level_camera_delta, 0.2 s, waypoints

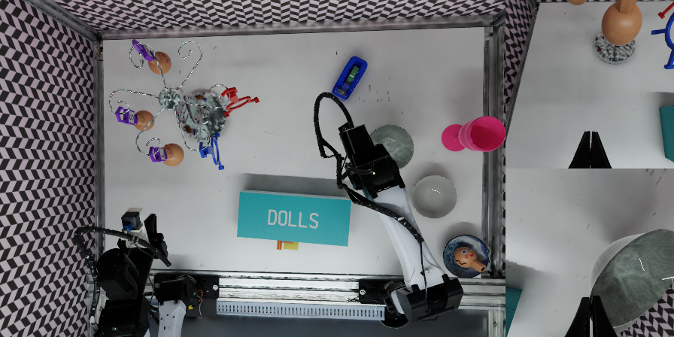R 212 955 -3, 26 95 14, 79 -30 53, 3. L -329 852 -145, -1 71 70, 100 0 0, 0. Camera 1071, -10 99 -2, 100 10 0

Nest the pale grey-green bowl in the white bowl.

R565474442504527497497 L500500500500500500500
